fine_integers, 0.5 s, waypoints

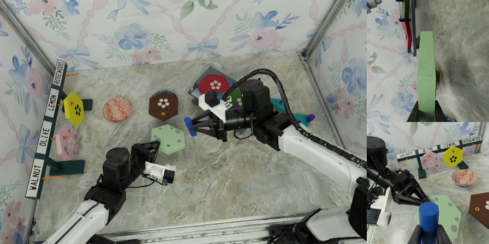R 310 4 242, 10 95 -29, 97 -15 -16, 19. L 300 128 139, 71 -56 -42, -34 25 -91, 15. Camera 3 52 853, 47 -2 -88, -9 -100 -2
31011,442,24247,-15983,-12072,-10103,1865,29953,12754,13934,-10193,20790,-13356,1497

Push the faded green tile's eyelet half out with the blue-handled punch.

26373,-6153,18247,-18445,-16077,-6639,0,29772,12972,15134,-10046,22423,-14780,0
